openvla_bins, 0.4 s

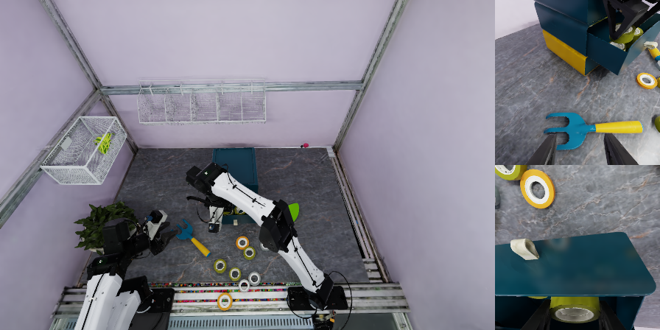R -88 167 839, 14 51 85, -98 -6 20, 46. L -282 234 787, 58 -18 79, 75 51 -43, 45. Camera 899, -1 -64 -77

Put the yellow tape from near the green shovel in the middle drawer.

128 132 133 126 129 127 0 128 128 128 128 128 128 126
